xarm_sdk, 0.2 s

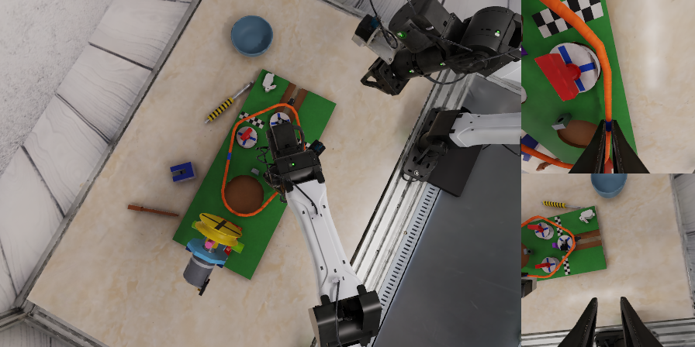R 242 -307 196, 42 0 -91, -19 -98 -9, 32. L 298 -24 68, 1 0 -100, -97 26 -1, 6. Camera 318 72 845, 6 -12 -99, -89 -46 0
right.set_servo_cartesian([242.3, -307.5, 196.0, -174.5, -24.1, -13.0])
right.set_gripper_position(289)
left.set_servo_cartesian([298.4, -24.3, 68.2, -179.6, 0.1, -105.1])
left.set_gripper_position(58)

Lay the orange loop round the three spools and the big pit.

right.set_servo_cartesian([242.4, -307.5, 196.0, -174.5, -24.1, -13.0])
left.set_servo_cartesian([303.3, -23.2, 63.9, -179.5, 0.2, -105.7])
left.set_gripper_position(0)
